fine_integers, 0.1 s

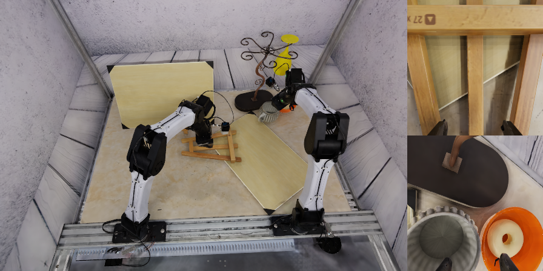R 549 -323 117, 55 4 -83, 49 -83 28, 43. L 364 16 73, 0 -35 -94, -100 -2 1, 47. Camera -149 44 891, 56 0 -83, -4 -100 -2
54927,-32282,11672,27530,8675,8441,4301,36419,1626,7332,20502,-20013,3547,4716

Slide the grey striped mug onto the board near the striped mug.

54815,-32274,11492,27523,8597,8370,4410,36209,977,8187,20235,-20047,3677,4608
